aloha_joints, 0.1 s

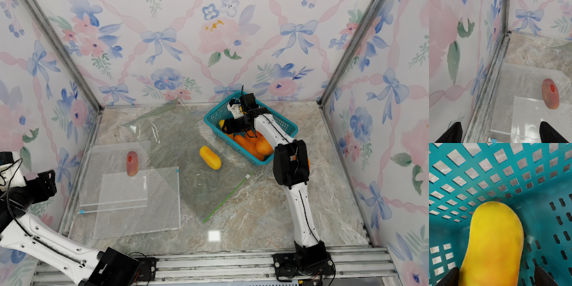R joints 15 146 128 -42 -21 3, 569 -86 41, 35 48 -81, 38 -86 -34, 64. L joints 65 62 75 -59 41 33, 210 494 318, 82 20 -54, 25 -97 1, 74. Camera -85 -2 918, 55 -1 -84, -3 -100 -1
[1.140, 1.077, 1.313, -1.036, 0.712, 0.572, 0.79, 0.265, 2.546, 2.229, -0.729, -0.369, 0.044, 0.69]

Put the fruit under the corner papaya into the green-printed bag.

[1.140, 1.077, 1.313, -1.036, 0.712, 0.572, 0.80, 0.278, 2.590, 2.291, -0.713, -0.352, 0.051, 0.70]
